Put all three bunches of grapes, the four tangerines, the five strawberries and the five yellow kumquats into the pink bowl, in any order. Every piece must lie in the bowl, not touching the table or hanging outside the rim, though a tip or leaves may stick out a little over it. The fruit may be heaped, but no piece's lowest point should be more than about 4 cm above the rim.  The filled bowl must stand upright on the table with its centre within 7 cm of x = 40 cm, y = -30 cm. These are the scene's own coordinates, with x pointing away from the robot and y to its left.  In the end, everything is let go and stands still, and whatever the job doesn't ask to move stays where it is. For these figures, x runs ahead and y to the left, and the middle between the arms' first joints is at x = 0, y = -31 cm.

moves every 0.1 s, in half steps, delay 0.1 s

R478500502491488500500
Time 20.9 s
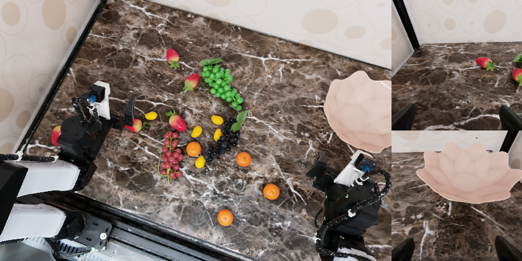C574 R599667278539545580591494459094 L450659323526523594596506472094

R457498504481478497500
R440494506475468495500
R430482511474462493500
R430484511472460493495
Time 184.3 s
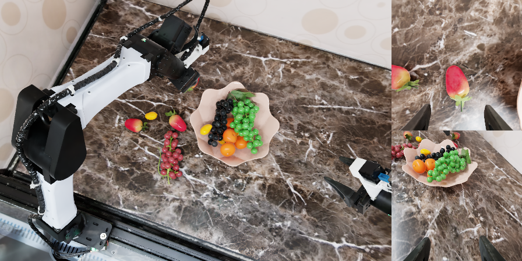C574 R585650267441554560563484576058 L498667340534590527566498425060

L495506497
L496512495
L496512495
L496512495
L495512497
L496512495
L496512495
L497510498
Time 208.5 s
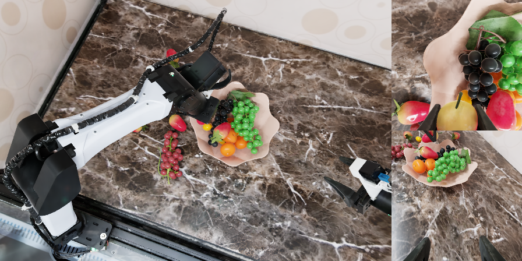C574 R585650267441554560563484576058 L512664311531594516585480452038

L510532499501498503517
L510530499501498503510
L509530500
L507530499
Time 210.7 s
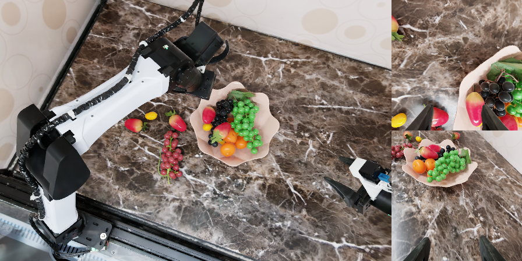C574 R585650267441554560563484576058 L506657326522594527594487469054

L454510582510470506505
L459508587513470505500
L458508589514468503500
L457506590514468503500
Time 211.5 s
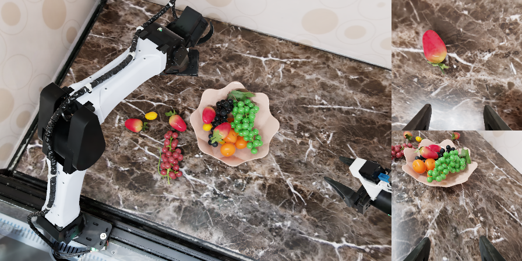C574 R585650267441554560563484576058 L494666347506593537600495495058

L471492561512480502500
L472492546508484502500
L474490543508486502500
L477486538508488502500
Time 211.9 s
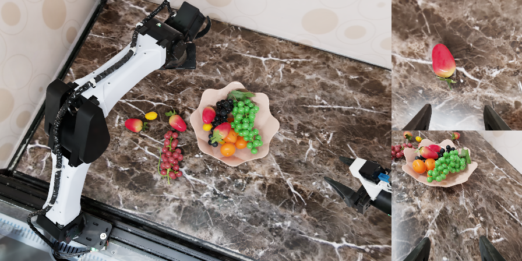C574 R585650267441554560563484576058 L491668354502591541600496503058

L476486535506488501500
L475488532505488503500
L475490529505488503500
L475490525503488504500
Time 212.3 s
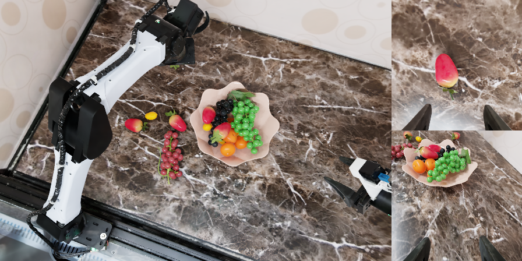C574 R585650267441554560563484576058 L490667357501590543600496506058

L476490523503488504500
L476490523503490504500
L475490516503492504500
L478490511500494504500
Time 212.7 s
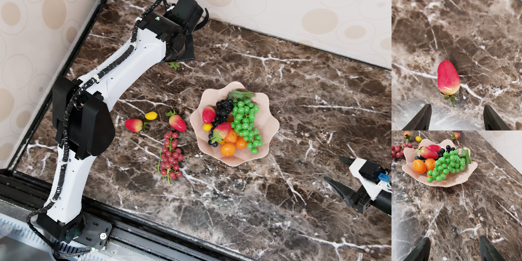C574 R585650267441554560563484576058 L489668360499590544599496509058

L481490510500494504500
L482490508
L483490506
L483490506
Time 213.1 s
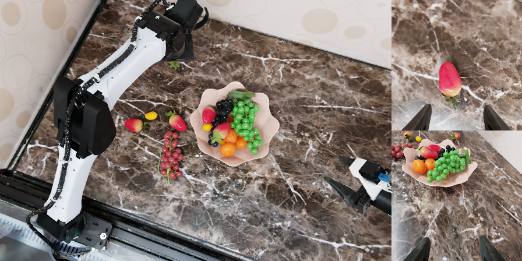C574 R585650267441554560563484576058 L488668361498590544599497510058

L484490507
L488494505
L493500501
hold
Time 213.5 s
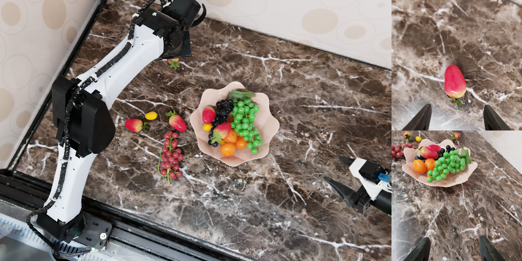C574 R585650267441554560563484576058 L486666362496590544599498512058

hold
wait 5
L500520504501498489500
L497540510501494478500
L497560514500494475500
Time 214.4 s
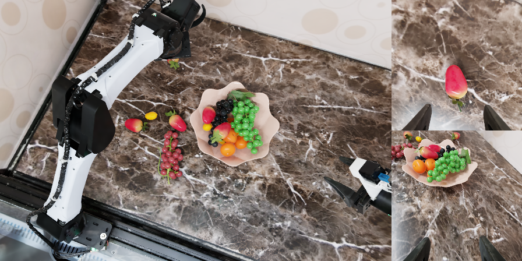C574 R585650267441554560563484576058 L485671361496591542599498513058

L503546524506494473500
L515522536511496476500
L521524532511500481500
L520526522508502486500
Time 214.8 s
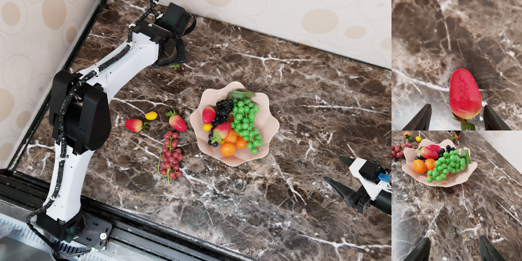C574 R585650267441554560563484576058 L483678363501591542598491517058

L516536513503502490500
L509530505501502494495
L507520504500502496495
L505510503500502496494
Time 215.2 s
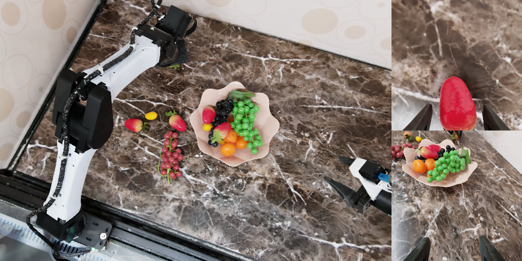C574 R585650267441554560563484576058 L485682365503590544598488517055

L505508503500502496494
L505506503500502496494
L505506503500502496494
L503506502500502496494
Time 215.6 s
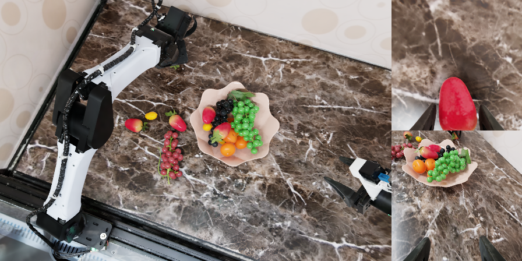C574 R585650267441554560563484576058 L485682365504590544598488517047

L503506499499502497494
L501506498499500497494
L499504497498500499494
L501502498500500500494
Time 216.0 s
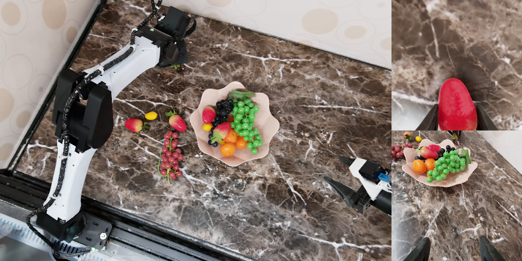C574 R585650267441554560563484576058 L485683366505589544598486516039

L499502497500500500494
L499500497500500500494
L499500497500500500495
L499500497497500501507
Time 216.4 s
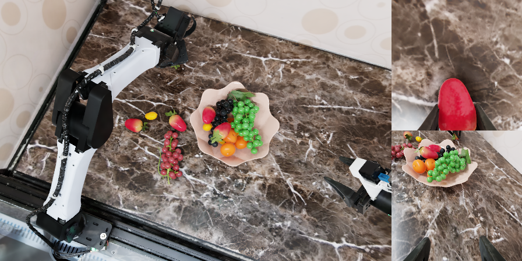C574 R585650267441554560563484576058 L486683366506589545598486516037

L498480492
L499458486
L496426477
L496396470
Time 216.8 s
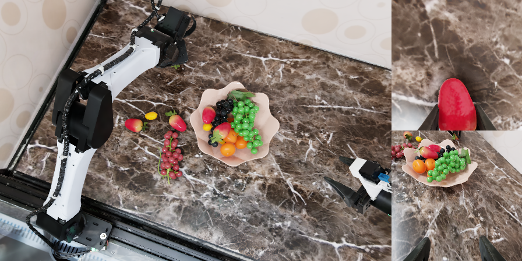C574 R585650267441554560563484576058 L485683366505589544598486516037

L497398476
L502406492506500497500
L508422502509500496500
L508436502509500496500
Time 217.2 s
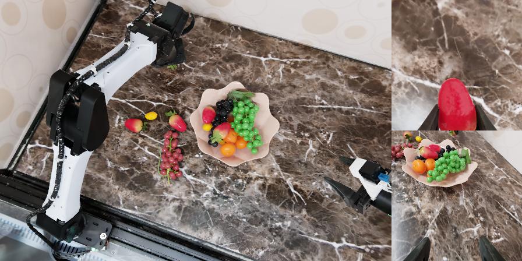C574 R585650267441554560563484576058 L483677362504591541598488517037

L508442502507500495500
L509440505509500496500
L510444506509500496500
L510456508509500496500
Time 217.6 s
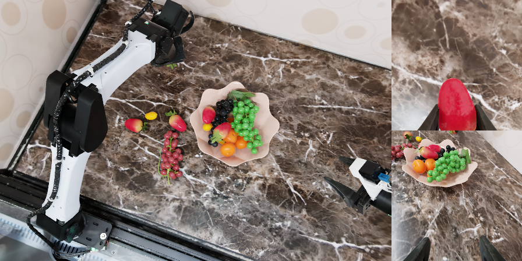C574 R585650267441554560563484576058 L483674362504591541598488517037

L507476504
L503498499
L500508500
L498510499
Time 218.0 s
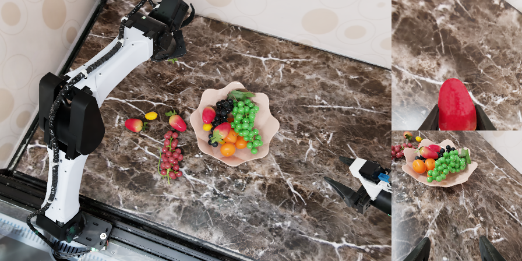C574 R585650267441554560563484576058 L485668363506589545597485517037

L498510499
L497510501
L497510501
L498510499
L498510499
L498510499
L500510500
L500508500
L500506500
L500506500
L513502477497506498500
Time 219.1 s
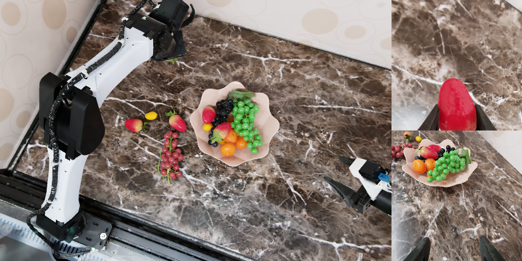C574 R585650267441554560563484576058 L484669363506589545598485517037

L525494455496512495500
L540484433495516493500
L550454430501520487500
L558434436505520482500
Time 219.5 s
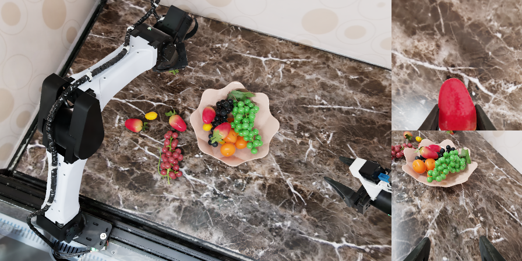C574 R585650267441554560563484576058 L487674354506592539598488513037

L555434439505520482500
L551446437503520483500
L548458433500520484500
L548460430497520485500
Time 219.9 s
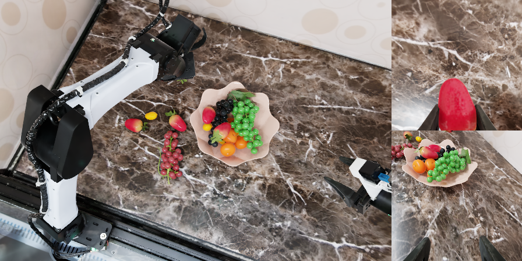C574 R585650267441554560563484576058 L494667343514591540598483504037

L550456430498520483500
L552454431498520483500
L551454428498520483500
L550454430498520483500
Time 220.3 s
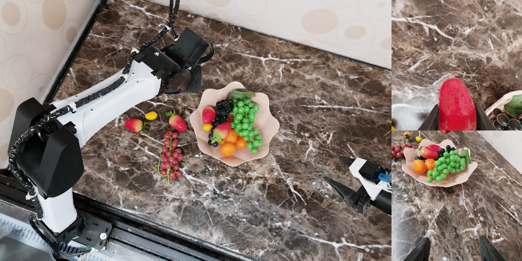C574 R585650267441554560563484576058 L501664332522591536598479494037

L548458426498520483500
L548462426496520482500
L548464426495520484500
L549474429495518484500
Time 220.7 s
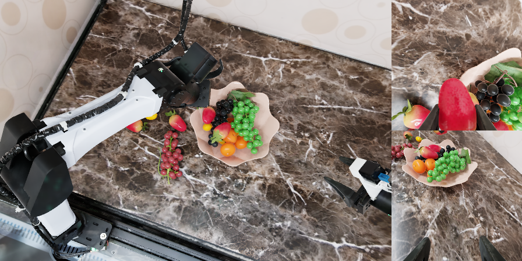C574 R585650267441554560563484576058 L508660320530590532595474485037

L546482434495516484500
L535486446496514486500
L528494463498510487500
L523496474498508487500
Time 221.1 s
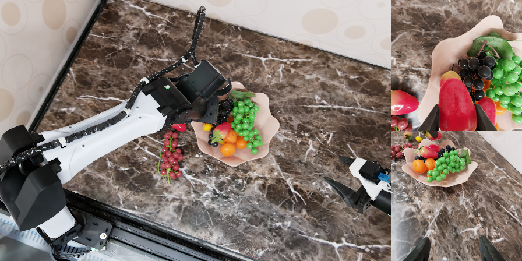C574 R585650267441554560563484576058 L513660309535590527593471477037

L521500479500506488500
L521498482500506488500
L519492486500506488500
L518490492500504488500
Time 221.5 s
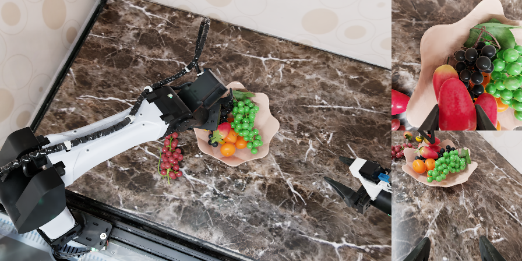C574 R585650267441554560563484576058 L515664306537589526592469475037

L515492494500504488500
L513496493500504491500
L513500493500504491500
L512494495500504491517
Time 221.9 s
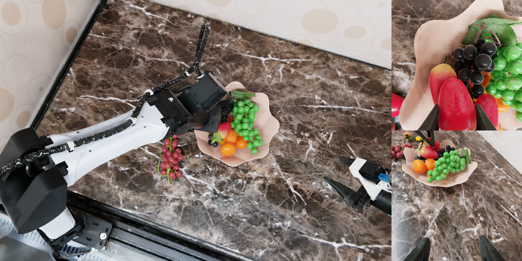C574 R585650267441554560563484576058 L515666305538589526591468475037

L511490497499502493517
L509488496499502493510
L511486497499502493500
L509486496499502493500
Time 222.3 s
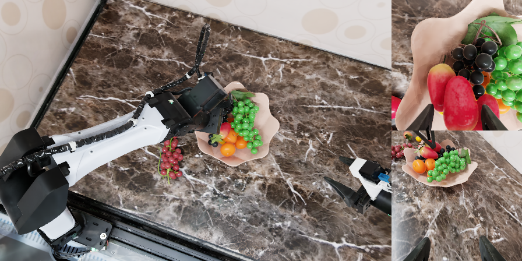C574 R585650267441554560563484576058 L516666305539588526591467475053

L508486498498504495500
L506488497498502495500
L505488498
L503488499
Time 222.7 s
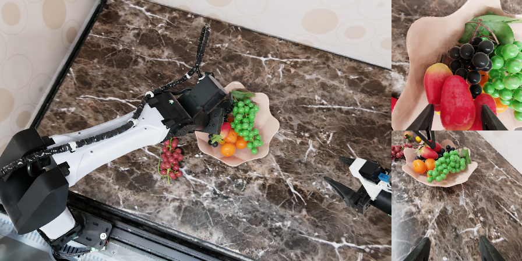C574 R585650267441554560563484576058 L516666305541588525590466474053

L502492501
L502496501
hold
hold
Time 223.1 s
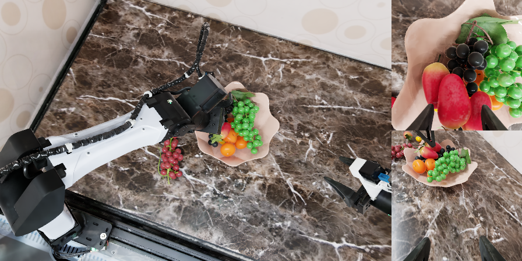C574 R585650267441554560563484576058 L517665305542587525590464474053

hold
L496476503500502500500
L494450503501504503500
L479430504502510505500
L466416508502518508500
L436442508504528514500
L415472510504536523500
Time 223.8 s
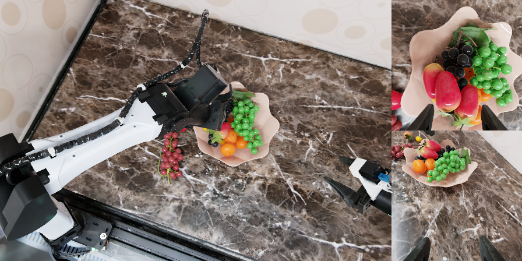C574 R585650267441554560563484576058 L516655305544586525588464469053

L405510507503542527500
L406532501502546529500
L409546495502550529500
L410550494501550528500
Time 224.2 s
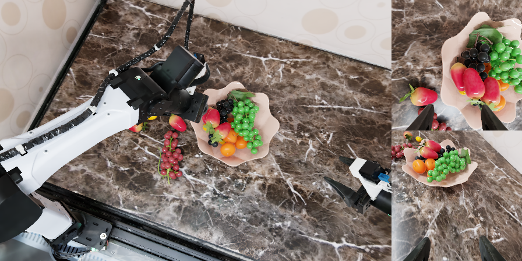C574 R585650267441554560563484576058 L503653309540589522585474454053

L412548497502550526500
L414544498502550526500
L414542498503550524495
L412540497503552524495
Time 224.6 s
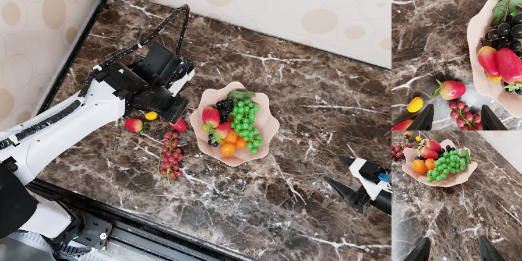C574 R585650267441554560563484576058 L491659311533593517576484437052

L416538495501550523500
L426532493500546521500
L439526491499540518500
L456522485497530514500
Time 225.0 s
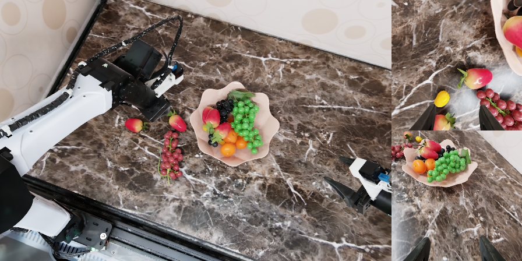C574 R585650267441554560563484576058 L478664314527595514562494422049

L460518485495524513500
L463518484495520513500
L459518487496518511500
L460518485493516512500
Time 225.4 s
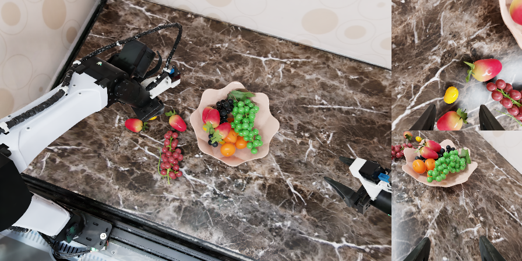C574 R585650267441554560563484576058 L476665314526596513555497417049

L462518486493514512500
L464516487494514510500
L464516487494514510500
L465518485494512510500
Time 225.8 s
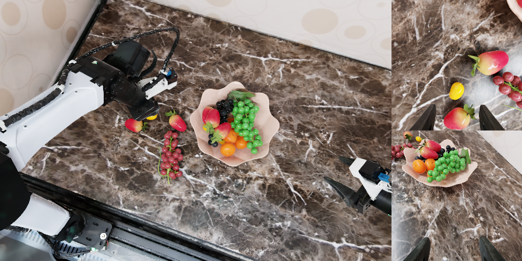C574 R585650267441554560563484576058 L472665314524596513550499413049

L472514484492508510500
L477514483492506510500
L479512484492504507500
L481512485492502507500
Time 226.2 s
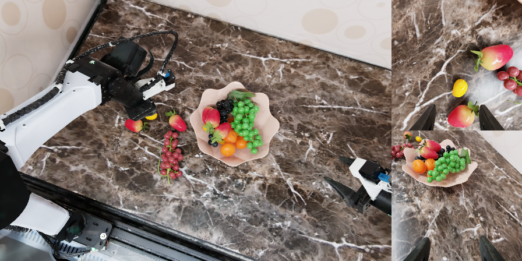C574 R585650267441554560563484576058 L471666314523596512547500412049

L482512483492502507500
L482512483492502507500
L484510484493500505500
L488508489495500504500
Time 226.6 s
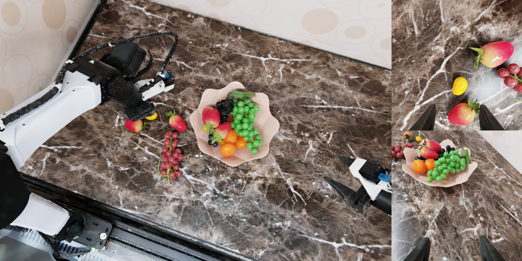C574 R585650267441554560563484576058 L470666314522597511546499411049

L493506492
hold
hold
hold
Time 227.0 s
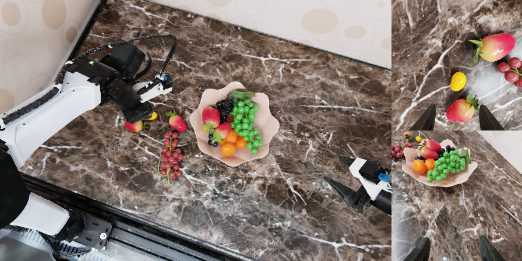C574 R585650267441554560563484576058 L468668312521597509546498411049

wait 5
L505520503500502500500
L506542506499504502500
L510562508499508502500
L512578511499508502500
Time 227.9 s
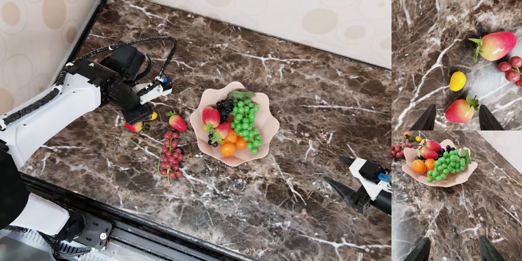C574 R585650267441554560563484576058 L468669312520597509546498411049

L512582511499510502500
L514576512500510500500
L516558513503508499500
L517548514504508497500
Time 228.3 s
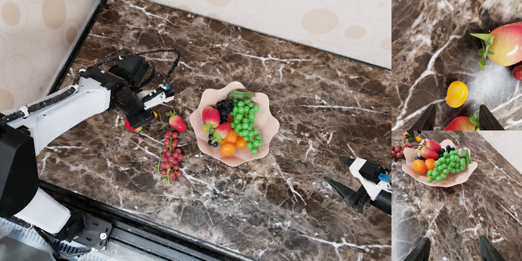C574 R585650267441554560563484576058 L468680312519598506543498410049

L515534510503506499495
L512526507501504498495
L510520503498504499494
L509520500497504501494
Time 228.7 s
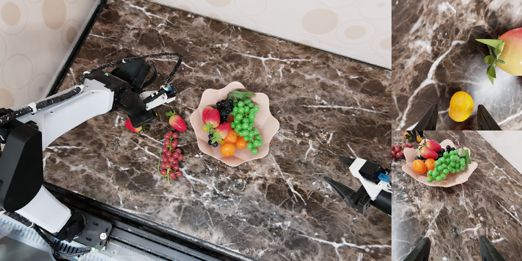C574 R585650267441554560563484576058 L469682313520598508542499409043

L508520498497504501494
L508520498497502501494
L507516499498502499494
L506510501498502499494
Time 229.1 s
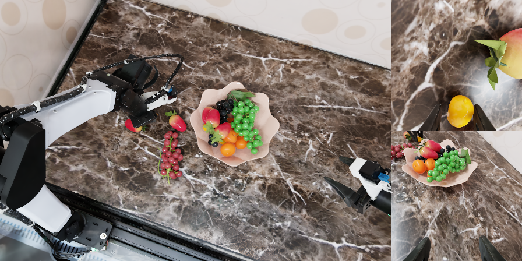C574 R585650267441554560563484576058 L469684313520598508541499409034

L503504502500500500494
L503500499500500500494
L502498501500500500494
L502498501500500500494
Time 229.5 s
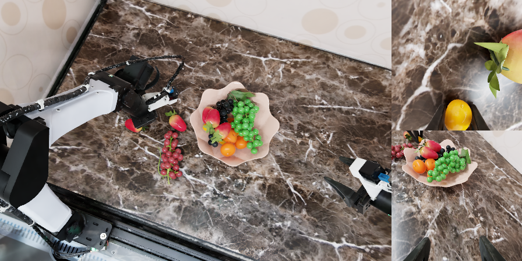C574 R585650267441554560563484576058 L470685313520598507540499408026

L500498500500500500494
L500498500500500500494
L500498500500500500494
L500498500500500500495
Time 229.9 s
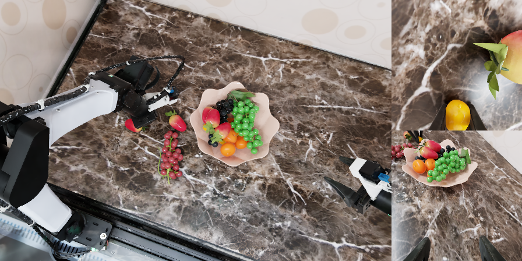C574 R585650267441554560563484576058 L470685313520598507540499408022

L500498500500500500507
L498478499
L497456498
L493424496
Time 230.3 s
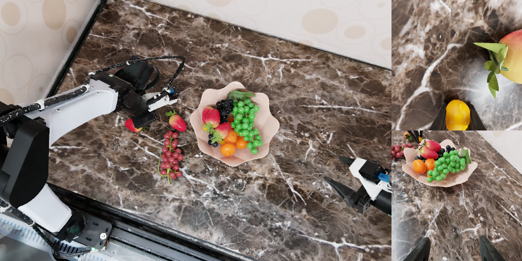C574 R585650267441554560563484576058 L470685313519598507540498408022

L490392497
L493404501
L492434498
L489472491
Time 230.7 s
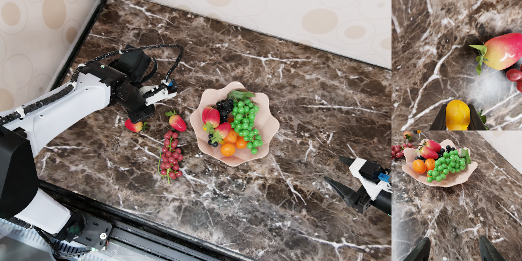C574 R585650267441554560563484576058 L470674314520598508540499408022

L489488491
L491486495
L496486500
L498484503
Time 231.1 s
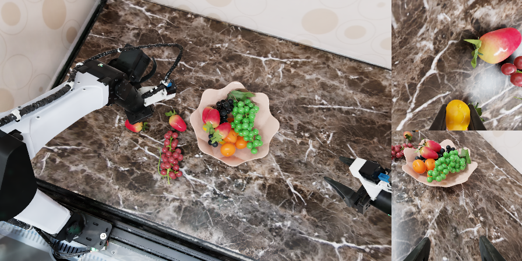C574 R585650267441554560563484576058 L469673312519598505539498408022

L499486506
L501490507
L501494507
L503498504
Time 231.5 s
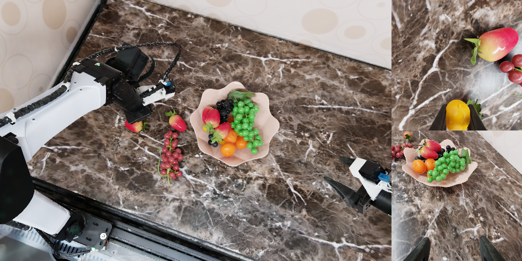C574 R585650267441554560563484576058 L469671312519598507540498408022

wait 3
L524496493501504498500
L550492484504508497500
L572484478506510497500
L586478472508512498500
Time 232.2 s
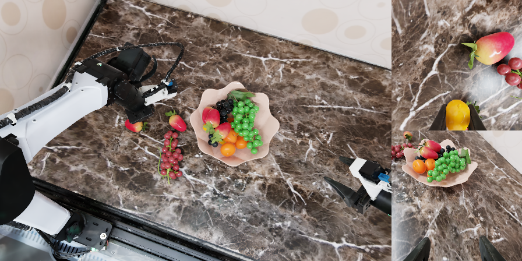C574 R585650267441554560563484576058 L472670311520598507537499407022

L586472477508508498500
L580470480510506499500
L573472479509504500500
L569478474505504503500
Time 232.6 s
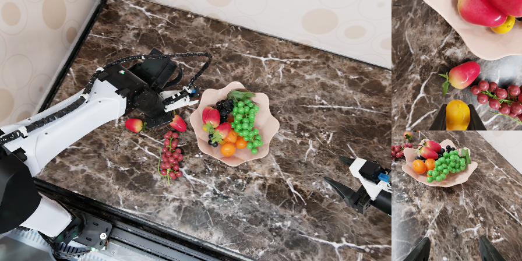C574 R585650267441554560563484576058 L486665307524597510529502404022

L570480473504504505500
L571482475504504505500
L570492473503506506500
L566500472502506508500
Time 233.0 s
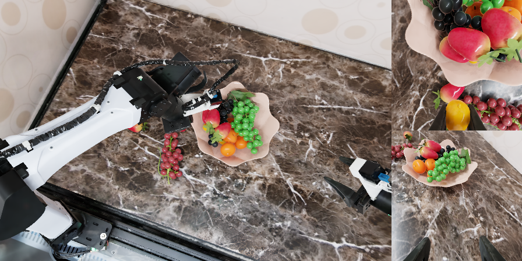C574 R585650267441554560563484576058 L499658303528595513523507403022

L566502472502506508500
L567500473502506508500
L572502473504506509500
L572506473504506509500
